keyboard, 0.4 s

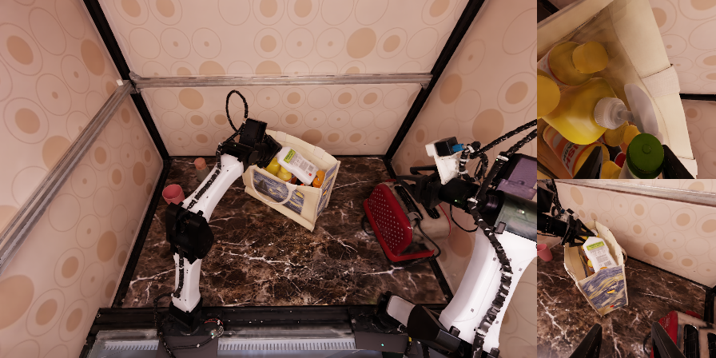R 351 444 383, -46 40 79, 87 -1 50, 46. L 23 600 631, 47 60 65, 59 -76 27, 53. Camera 881, 0 77 64, 100 0 0

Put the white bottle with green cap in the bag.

L> a18 r25 s18 e1 j1
